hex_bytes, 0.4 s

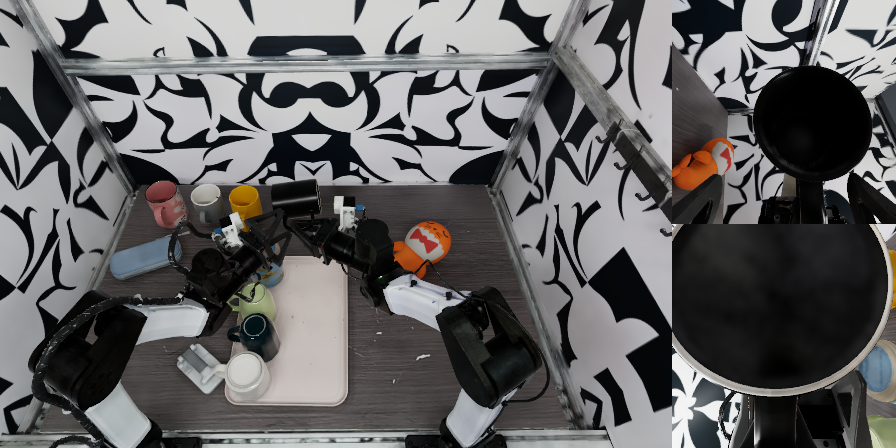R -82 645 504, -87 -1 49, 8 98 15, 15. L -116 664 522, 64 -14 76, -6 -99 -13, 93. Camera 897, 0 78 62, 100 0 0

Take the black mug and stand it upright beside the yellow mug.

7FD81A8007ED7FF813FFF8537F190A7F780E805000
